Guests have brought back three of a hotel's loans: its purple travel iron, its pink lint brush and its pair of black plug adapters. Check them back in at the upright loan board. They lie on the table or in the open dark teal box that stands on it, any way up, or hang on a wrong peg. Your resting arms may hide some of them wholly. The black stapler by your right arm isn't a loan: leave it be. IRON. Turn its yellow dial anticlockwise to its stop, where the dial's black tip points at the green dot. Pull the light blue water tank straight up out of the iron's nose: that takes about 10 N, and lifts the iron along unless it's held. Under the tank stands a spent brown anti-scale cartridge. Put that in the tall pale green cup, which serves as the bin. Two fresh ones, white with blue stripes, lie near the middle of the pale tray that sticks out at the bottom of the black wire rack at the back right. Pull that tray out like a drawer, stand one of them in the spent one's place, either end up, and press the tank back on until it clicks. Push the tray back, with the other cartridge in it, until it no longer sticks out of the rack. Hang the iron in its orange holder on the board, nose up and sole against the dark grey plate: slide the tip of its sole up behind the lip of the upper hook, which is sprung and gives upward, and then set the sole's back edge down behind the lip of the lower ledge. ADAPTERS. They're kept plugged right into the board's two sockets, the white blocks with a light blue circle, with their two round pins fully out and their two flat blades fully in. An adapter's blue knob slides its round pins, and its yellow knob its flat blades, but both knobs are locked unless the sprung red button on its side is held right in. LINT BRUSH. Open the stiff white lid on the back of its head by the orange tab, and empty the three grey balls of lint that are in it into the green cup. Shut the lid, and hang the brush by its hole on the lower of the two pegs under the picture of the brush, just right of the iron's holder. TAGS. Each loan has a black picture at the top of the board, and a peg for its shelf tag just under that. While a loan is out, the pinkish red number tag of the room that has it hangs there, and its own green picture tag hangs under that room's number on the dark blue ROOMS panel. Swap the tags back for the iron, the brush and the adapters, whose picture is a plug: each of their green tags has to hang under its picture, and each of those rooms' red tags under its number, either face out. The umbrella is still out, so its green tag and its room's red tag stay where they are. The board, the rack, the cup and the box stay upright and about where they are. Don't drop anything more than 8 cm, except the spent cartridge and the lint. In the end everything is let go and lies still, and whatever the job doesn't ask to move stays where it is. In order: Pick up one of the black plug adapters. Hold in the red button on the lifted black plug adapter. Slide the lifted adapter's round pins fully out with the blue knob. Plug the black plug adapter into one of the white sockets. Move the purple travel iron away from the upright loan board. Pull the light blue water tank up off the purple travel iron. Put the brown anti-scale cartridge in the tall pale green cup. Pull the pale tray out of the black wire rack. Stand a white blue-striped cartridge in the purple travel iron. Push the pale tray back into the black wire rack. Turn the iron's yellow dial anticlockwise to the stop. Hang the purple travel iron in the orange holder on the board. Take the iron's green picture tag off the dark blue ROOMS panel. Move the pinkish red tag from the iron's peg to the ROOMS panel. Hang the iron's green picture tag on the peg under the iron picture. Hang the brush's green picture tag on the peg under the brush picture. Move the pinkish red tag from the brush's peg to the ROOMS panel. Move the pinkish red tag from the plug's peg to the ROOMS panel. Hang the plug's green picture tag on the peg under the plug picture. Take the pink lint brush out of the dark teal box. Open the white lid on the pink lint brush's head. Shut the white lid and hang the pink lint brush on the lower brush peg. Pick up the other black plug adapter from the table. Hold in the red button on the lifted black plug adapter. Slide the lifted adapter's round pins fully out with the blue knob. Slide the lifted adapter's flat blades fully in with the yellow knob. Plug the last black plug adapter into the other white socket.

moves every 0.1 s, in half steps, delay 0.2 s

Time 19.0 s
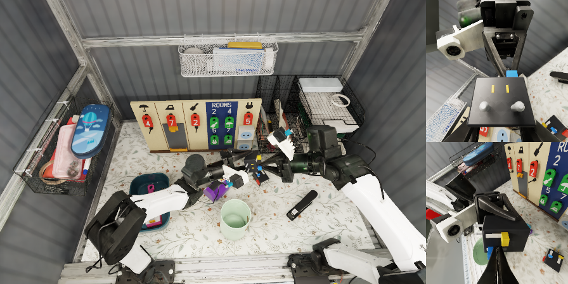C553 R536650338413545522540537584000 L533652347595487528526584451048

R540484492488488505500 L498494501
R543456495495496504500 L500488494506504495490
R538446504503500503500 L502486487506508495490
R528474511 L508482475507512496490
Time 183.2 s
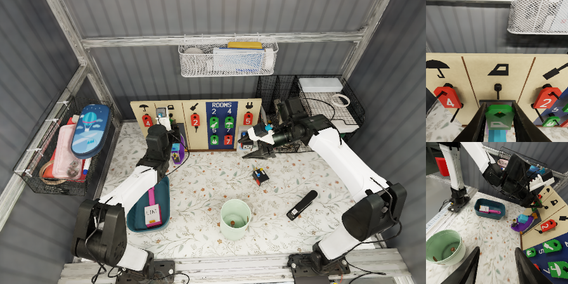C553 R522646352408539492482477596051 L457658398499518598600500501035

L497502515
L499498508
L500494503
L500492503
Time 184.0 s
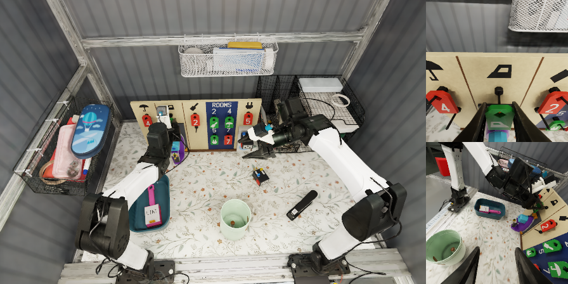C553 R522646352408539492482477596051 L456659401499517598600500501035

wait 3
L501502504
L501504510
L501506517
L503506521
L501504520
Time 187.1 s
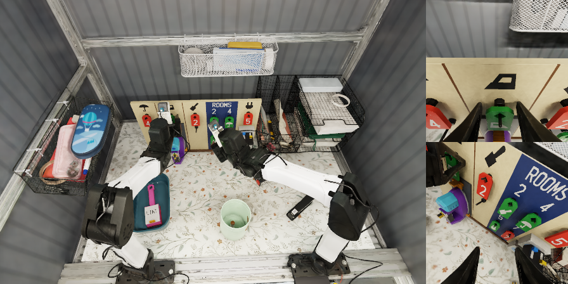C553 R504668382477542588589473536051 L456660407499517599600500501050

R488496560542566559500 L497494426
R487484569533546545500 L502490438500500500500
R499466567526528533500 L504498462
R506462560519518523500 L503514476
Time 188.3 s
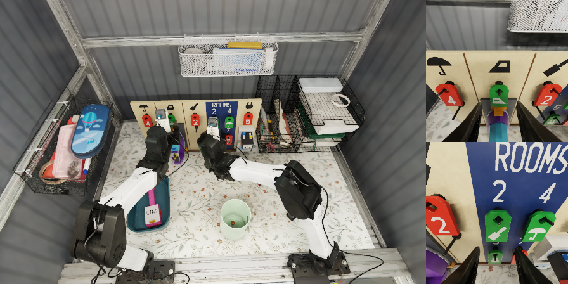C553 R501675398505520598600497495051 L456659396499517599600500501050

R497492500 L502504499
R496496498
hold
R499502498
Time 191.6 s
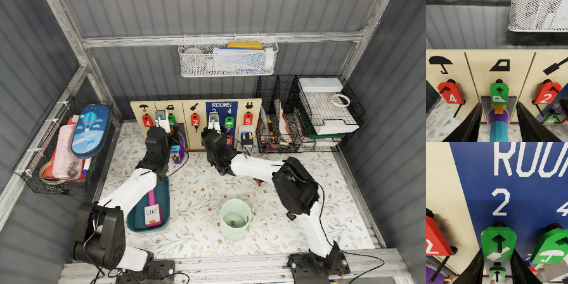C553 R500675406500518598600500501035 L456659396498518598600501502050

R495478405494484505490 L581500478502490499500
R526468404486462512490 L601520477502494499500
R557456415478442521490 L604540480499496498500
R578446444481452521490 L573546512497496500500
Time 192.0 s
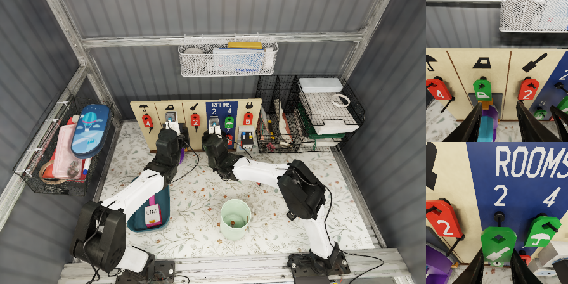C553 R500674395492521597600500509035 L471659391500517599600500500050

R578436471490468522490 L544544536497496500500
R537464479495482512490 L513524552
R509506477491488502490 L498498557506494498500
R497524479490492498490 L491476542507494496500
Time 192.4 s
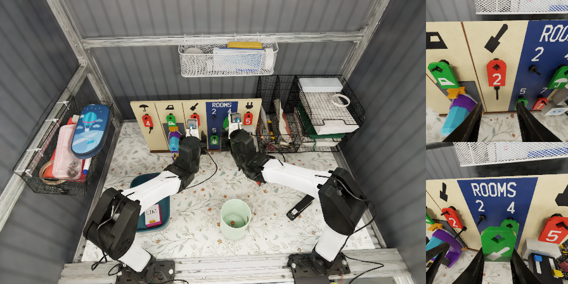C553 R515662391475522594597511524035 L483671393502523597600503498050

R503522482493496498490 L492472528507496496500
R504518483494498500490 L496478517506498498500
R505514485 L496486514
R504508486 L496486514
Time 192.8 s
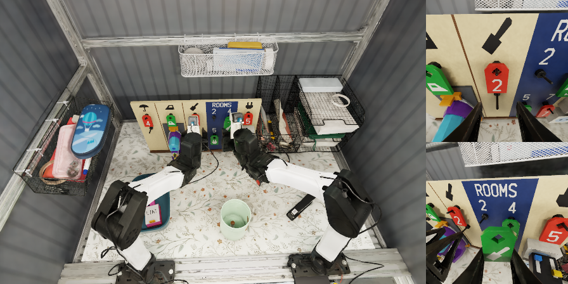C553 R514664390472525593596510527035 L482669396500521598600502500050

R504508486 L496486514
R504506486 L498488513
R502498487 L498494510
R501490492 L501500504
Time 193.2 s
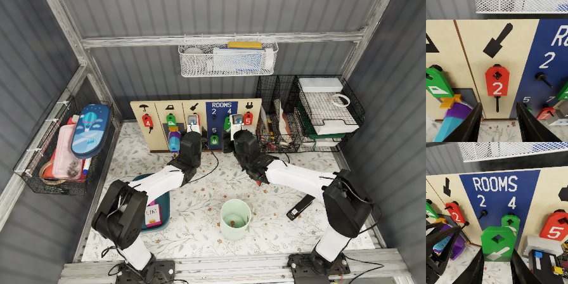C553 R514667389472527592596510526035 L482668398499519598600501501050

R500488497
R500494500
hold
hold
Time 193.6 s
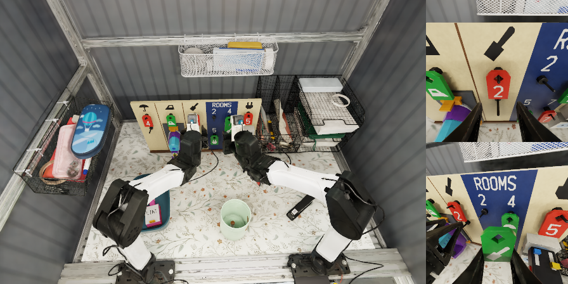C553 R514665388471526592596511527035 L481668398499519598600501501050

hold
R506500498496494501490 L498498507504500502500
R513498494493490501490 L497498515507502502500
R542482491488486505490 L496504532505502503500
R570466493489486509490 L496508545
R574462497492492509490 L501504541
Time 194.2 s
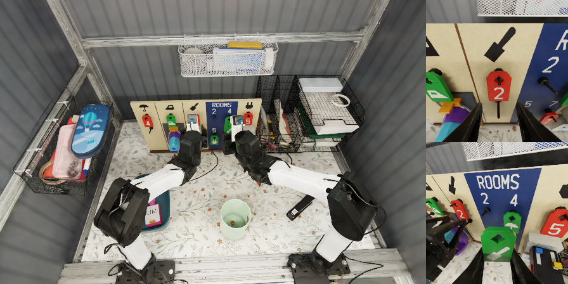C553 R515665387467529590594513531035 L481668400498518598600501501050

R560468499494494508490 L502502530501502502500
R526492499495496504490 L503500513
R507512499494496500490 L502498506
R501516502 L501500502498502501491
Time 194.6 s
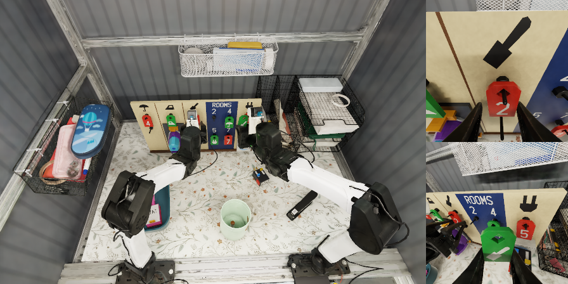C553 R527656387465527590593518531035 L480669406498517599600501502050

R503514503 L501500502498500501491
R503512503 L501502502498500501495
R503512503 L500506500
R503510503 L500510500
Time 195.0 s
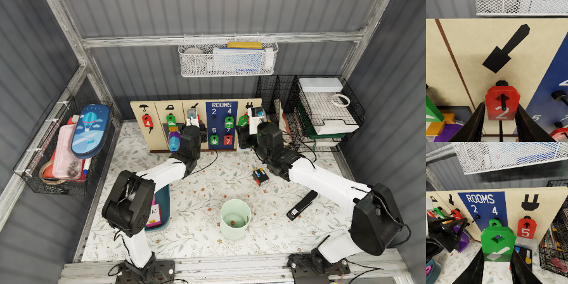C553 R526657387463528589593519533035 L481668407498516599600501501042

R503510503 L499508498
R503510503 L500508497497500503460
R503508503 L499506498497500503460
R503508503 L499506498498500501465
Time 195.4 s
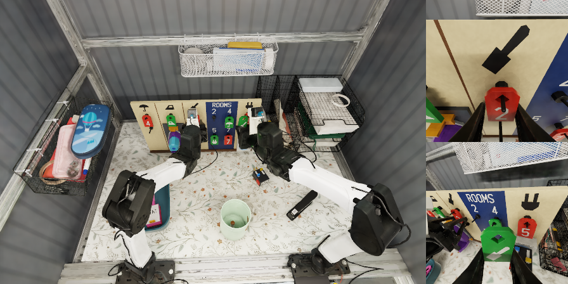C553 R526657387463528589593519533035 L481668407498516599600501501036

R501506502 L499506498498500501465
R500506503 L499506498498500501465
R498504501 L499506498
L499506498
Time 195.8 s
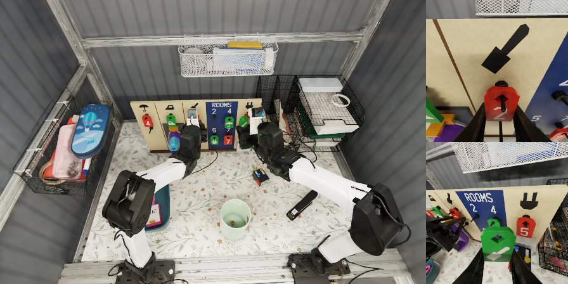C553 R527658387463529589593519532035 L481668407498516599600502501036

L499502493
L498496488
L497492469497498500490
L494488447498496501490
L502488422499494498490
L509488408499490498490
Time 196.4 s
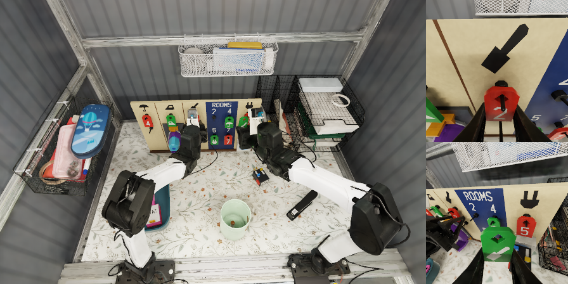C553 R527658387464529588593518532035 L481668405499517599600502501036

L559498421500492497490
L603498439503496495490
L604500480505500493490
L584506515505500493490
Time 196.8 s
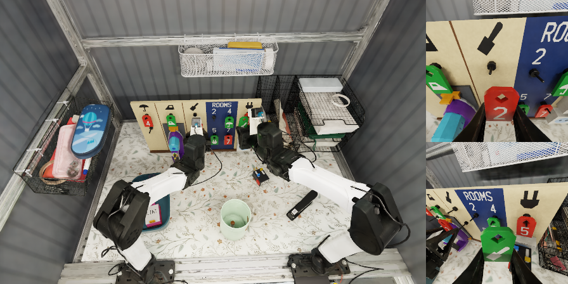C553 R527658387464529588593518532035 L490669392499518598600504500036

L536502543505496493490
L507492549506492492490
L497480534508494491490
L494474521508496491490
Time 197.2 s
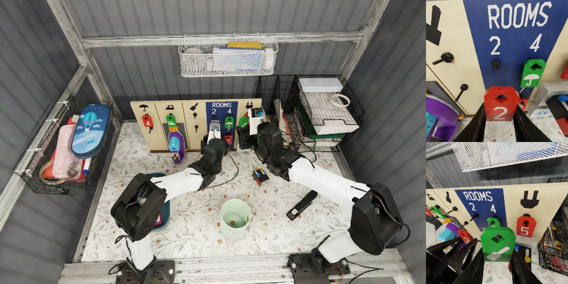C553 R527658387464529588593518532035 L501674395501520598600506498036

L499476508508498491490
L504476505508498491490
L504476505508500491490
L504476505508500491490
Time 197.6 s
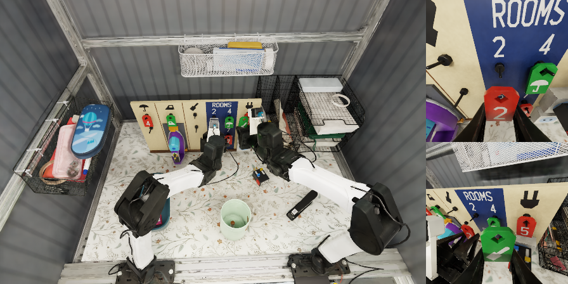C553 R527658387464529588593518532035 L500674397500519598600505499036

L504478505506500492490
L503482503505500493490
L501488502
L500496500
hold
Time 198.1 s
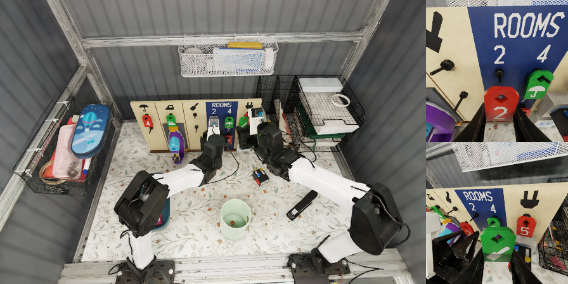C553 R527658387464529588593518532035 L500671398500517599600502500036

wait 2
L498500504
L498500510
L497500515
L497502518
L500510513
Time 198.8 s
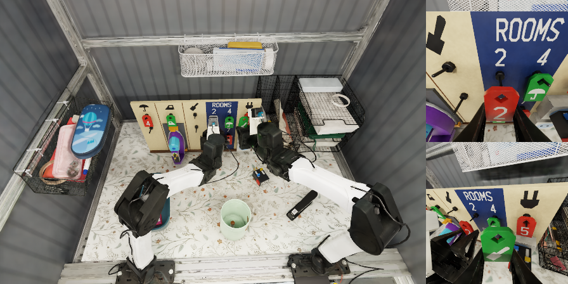C553 R527658387464529588593518532035 L500670399499516599600500500036

L501516507
L503516503
L504514502
L501512502
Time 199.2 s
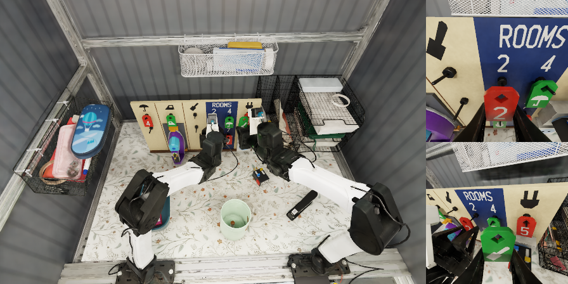C553 R527658387464529588593518532035 L500669400499515599600500501036

L501514502
L501512502
L501510502
L500506500
hold
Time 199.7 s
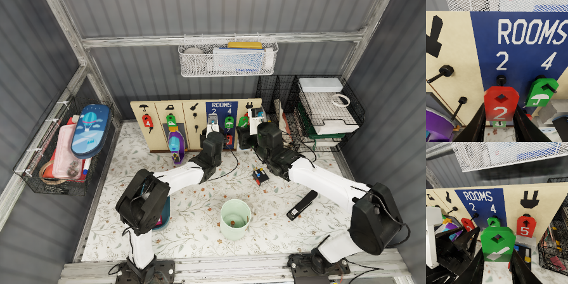C553 R527658387464529588593518532035 L500671401500516599600501500036

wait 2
L503502503
L505502506
L506502513
L503506519
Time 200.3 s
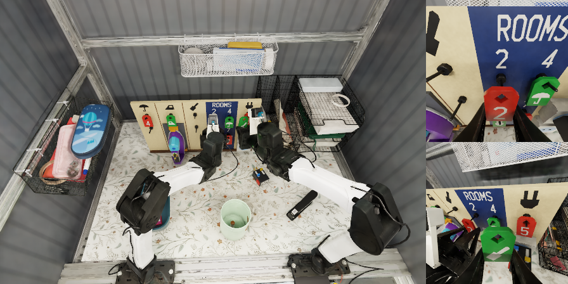C553 R527658387464529588593519532035 L500671401500516599600501500036

L500508518
L497508518
L499504511
L502502506
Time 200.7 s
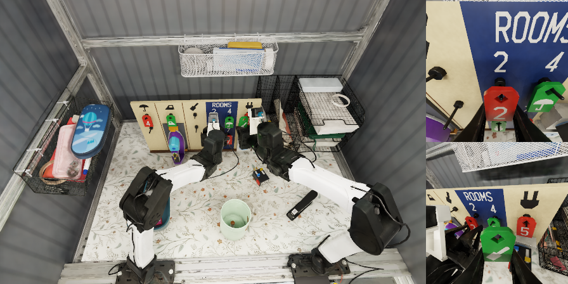C553 R527658387464529588593519532035 L500672404499517599600501501035

hold
hold
hold
hold
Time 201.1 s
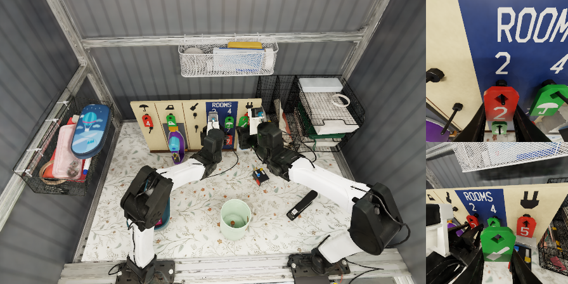C553 R527658387464529588593519532035 L500672405499517599600501500035

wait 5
L501500504
L502500512
L500504513
L498508513
L494508508
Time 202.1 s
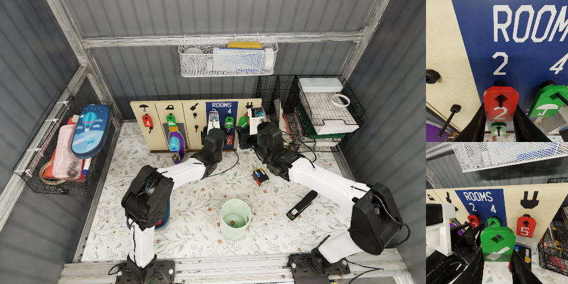C553 R527658387464529588593519532035 L501672406500516599600501500035

L494504505
L497502503
hold
L497500503502498499516
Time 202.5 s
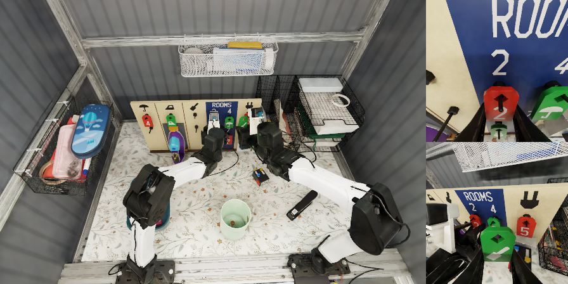C553 R527658387464529588593519532035 L501673406500517599600501500035

L497500503502498499516
L498500501502498499514
L498496501
L497494500
L497494500
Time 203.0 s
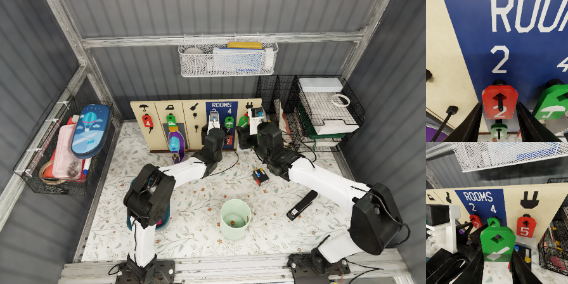C553 R527658387464529588593519532035 L501674407500517598600502500050

L497494500
L497496500
L497494484
L497492466
